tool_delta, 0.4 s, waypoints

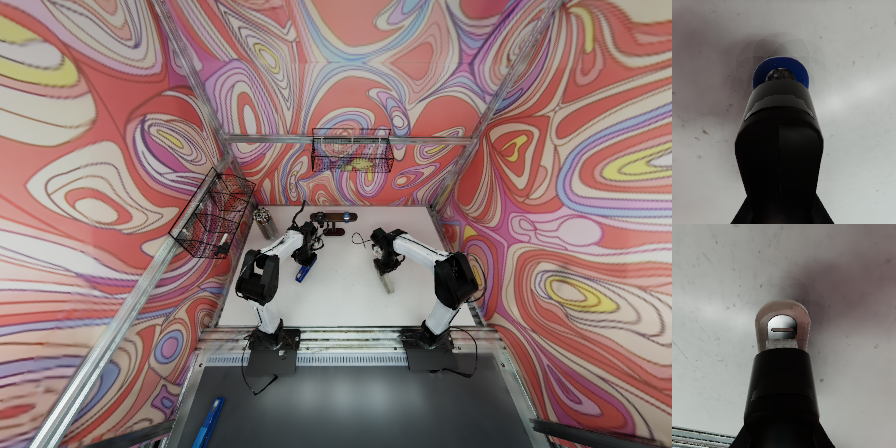R 226 824 367, 3 99 -11, 94 1 34, 25. L -141 834 410, -1 100 -4, 88 -1 -47, 24. Camera 896, 0 78 62, 100 0 0

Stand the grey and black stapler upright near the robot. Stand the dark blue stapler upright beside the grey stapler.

R528444488504498522475 L507519485502504476476
